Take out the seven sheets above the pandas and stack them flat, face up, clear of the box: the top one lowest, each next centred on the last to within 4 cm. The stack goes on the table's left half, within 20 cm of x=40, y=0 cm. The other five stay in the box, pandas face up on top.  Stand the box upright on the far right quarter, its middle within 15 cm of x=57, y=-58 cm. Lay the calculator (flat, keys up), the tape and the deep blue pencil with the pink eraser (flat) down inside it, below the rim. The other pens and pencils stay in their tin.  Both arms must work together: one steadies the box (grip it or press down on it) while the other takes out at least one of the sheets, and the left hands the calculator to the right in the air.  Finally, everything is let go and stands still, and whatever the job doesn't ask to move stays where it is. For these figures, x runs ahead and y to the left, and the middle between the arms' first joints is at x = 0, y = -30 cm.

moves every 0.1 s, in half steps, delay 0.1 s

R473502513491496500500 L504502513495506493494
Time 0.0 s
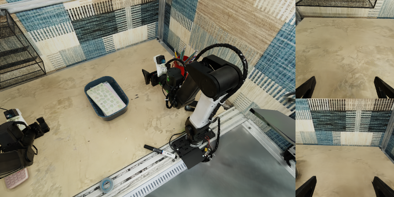C554 R502645402446501584584497554094 L367656331456549576587502549094

R444504525480494499500 L509504525490510484494
R423504539473492500500 L514502539489514478500
R441504528478494500500 L513502532491512482500
R444518521471496496500 L521512524487514477494
R437532517466496491500 L526520520482514475494
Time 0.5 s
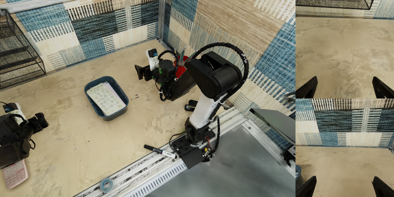C554 R491643406442509581582502558094 L368655336464554576589497545086

R415524521463494492500 L526514527482516470500
R438518515471496494500 L520510522487512477500
R442526508469498491495 L527512517484514474494
R438530502465498489495 L532514512482514470494
R415522503464496488500 L533506519483516468500
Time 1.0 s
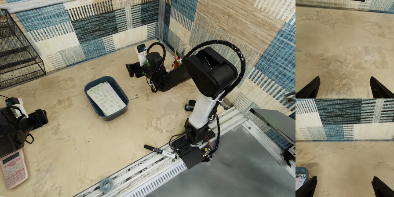C554 R477645408439524576579509561090 L370655341477564573591489539078

R438516502472498492500 L527502514488512476500
R445522494472500490487 L531504509484512474493
R442530486467500485487 L536506505482512470493
R419522483465498484493 L538498513481514467500
R439512487474498489500 L532498508486512475500
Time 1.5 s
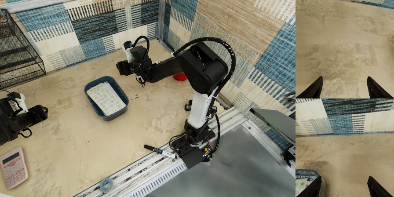C554 R462646407437538568577515562077 L373653345491571569592479534071

R447518477473500486487 L537498503485512472494
R449526469470502480487 L543498500484512469494
R430522461468500479493 L544490502482512466500
R447516468477498484500 L537492503487510473500
R458520460476500481487 L541490499486510470494
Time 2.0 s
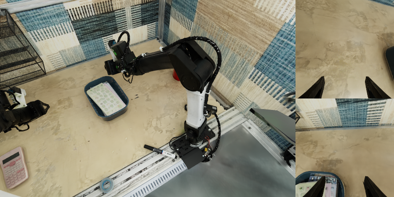C554 R449646402438550560576519563065 L376651347503576565590469531065

R460526455474502477487 L546492494484510467494
R446522447471502474493 L549482496483512464500
R460516452479500480500 L541486499485510472500
R470520444479502476486 L544484494486510470494
R480526440478504473486 L548484489484510467494
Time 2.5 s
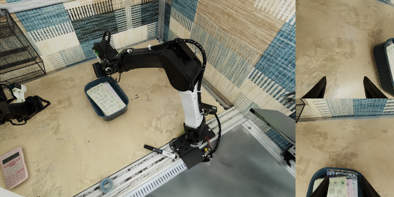C554 R438647392442564550575519563046 L381647348517578560586458530057

R465522432477504470493 L553476489481510463500
R476520442483502476500 L543480491486508470500
R489520435484502474487 L547476488485508468494
R499522432484504469487 L551476484482508466494
R491518421484504467493 L554466487482508461500
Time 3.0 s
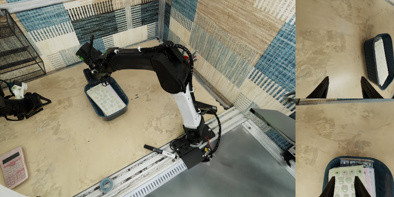C554 R432648381449575543577517562030 L385644347530579554580449530050

R493516435487502473500 L545474487484508469500
R506518429489502469500 L549472483484506467493
R519520433490504468500 L549472480482506466493
R518516435492504469500 L549468483484506465500
R515512436492504471500 L547468484485506468500
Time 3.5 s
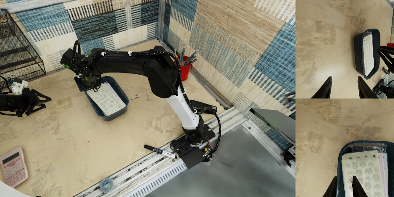C554 R429649368459584536578511562026 L390638346542577549573440532042

R519512456497504476500 L540480485487504473500
R522512480499504481500 L537480485486504475494
R522512496500506487500 L537478485486504475494
R517508502501504489500 L536474487488504476500
R512506504502504492500 L536474487490504477500
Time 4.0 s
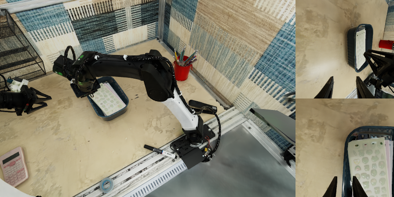C554 R430650360466588534578506562026 L394634345551574544566434535036

R512506504502504492500 L533478488490504477500
R508504502501502494500 L532480490490504477500
R504502502 L530480491490504479500
L531480489490502479500
L528484490491502482500
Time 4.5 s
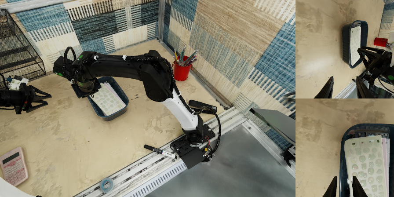C554 R431651361470589535579503561026 L396631344555572542562431536036

L524488492493502483500
L521490495494502486500
L520490497495502488500
L517492498497502489500
L517494498497504489500
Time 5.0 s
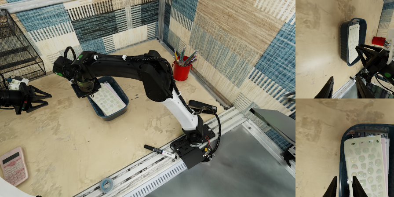C554 R431651361470589535579503561026 L397630343558570541560429537036

L514496498496502491500
L510498498497502494500
L506498497
hold
hold
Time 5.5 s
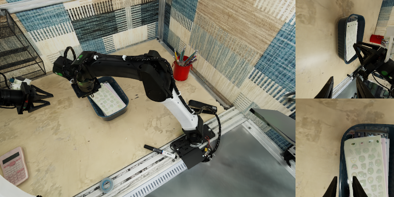C554 R431651361470589535579503561026 L399630343562568539557427538036

hold
hold
R502526496500502500521
R505544494500504500521
R507560490500504500512
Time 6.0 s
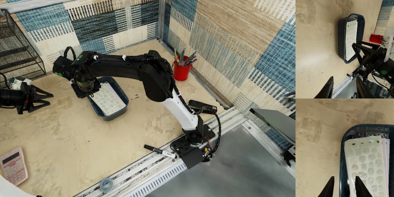C554 R431653361470589535580503560046 L399630343562568539557427538036

R509556491
R502536492503504504500
R497520494503504506500
R496514495503502506500
R500514496
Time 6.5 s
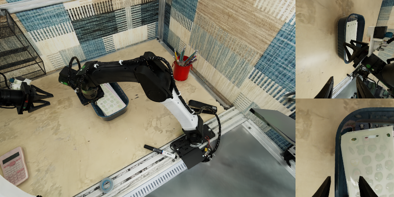C554 R432662360472590535581502559047 L399630343562568539557427538036

R502514496
R504514497
R504514497
R505518496
R508518493
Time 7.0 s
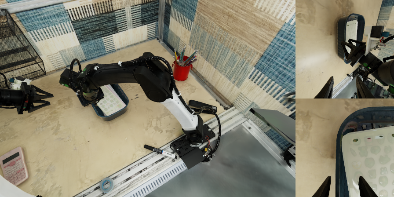C554 R431664360470588537581503559047 L399630343562568539557427538036

R511518492
R512518490
R513518489
R513518489
R514518487
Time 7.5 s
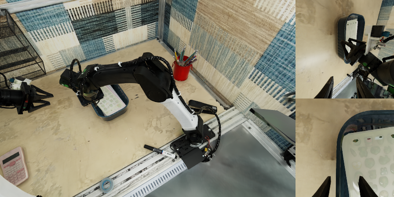C554 R431664361469587538581503558047 L399630343562568539557427538036

R513518489496500495500
R513518489496500495500
R513518489496500495500
R513498489496500495500
R513478489496500495500
R513476489496500495500
R510472489
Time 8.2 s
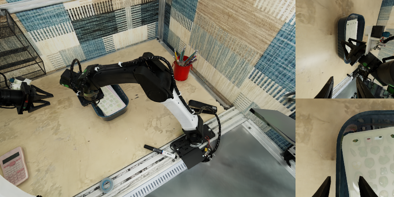C554 R432664360471588537581502558047 L399630343562568539557427538036

R507472474496500500489
R503472459497500501489
R502468445498498504482
R502464440500498504488
R506472458500500504493
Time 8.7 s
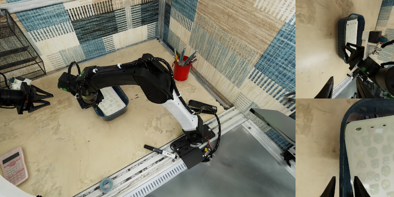C554 R432663353472589535580502559025 L399630343562568539557427538036

R513482480
R514490498
R510494503
R504492505502504505500
R502494505503502506500
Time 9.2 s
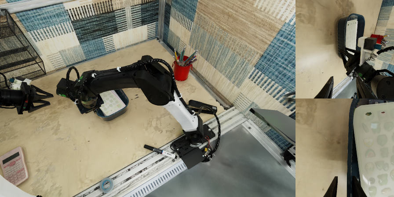C554 R433665350473590534580501559025 L399630343562569539557427538036

R494490515503502506500
R491486522503502506500
R485482528502502505500
R485482524
R485486524
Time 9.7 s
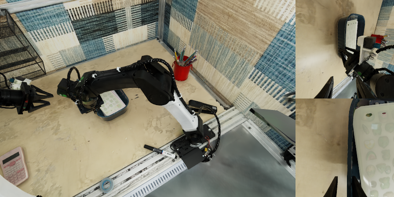C554 R431665352471589535581504558025 L399630343562569539557427538036

R491494518
R491498518
R491498518
R491496518
R494496512
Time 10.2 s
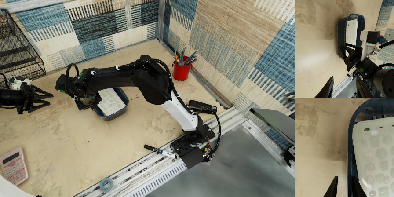C554 R429664355470588536582504558025 L399630343562569539557427538036

R498496508
R501498503
R501498503
R501498503
R501496503
